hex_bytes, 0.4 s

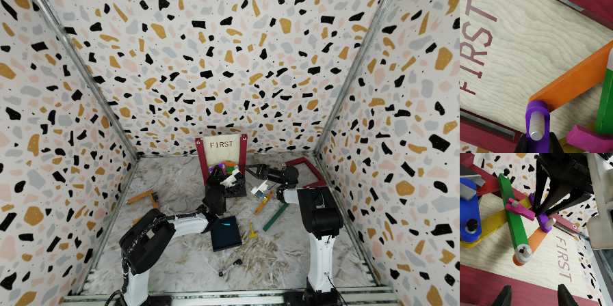R 63 645 508, -96 -15 23, -1 -84 -55, 39. L -68 635 501, -6 -9 99, 43 90 11, 16. Camera 865, -2 73 68, 100 2 0

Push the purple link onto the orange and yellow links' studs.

8008008008008008009327FD8038068157F37FAAA6
